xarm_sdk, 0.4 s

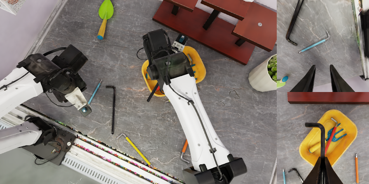R 393 -10 143, 39 -6 -92, -10 -99 2, 10. L 191 263 90, -1 1 -100, -88 48 1, 38. Camera 161 -3 752, 19 8 -98, 42 -91 1
right.set_servo_cartesian([393.2, -10.5, 143.3, 178.7, -23.1, -5.4])
right.set_gripper_position(92)
left.set_servo_cartesian([191.2, 263.5, 90.5, 179.2, 0.1, -118.5])
left.set_gripper_position(355)

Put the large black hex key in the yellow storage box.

right.set_servo_cartesian([437.0, -50.7, 112.6, 180.0, -28.4, -30.8])
right.set_gripper_position(0)
left.set_servo_cartesian([191.1, 263.5, 90.7, 179.3, 0.1, -118.5])
left.set_gripper_position(363)
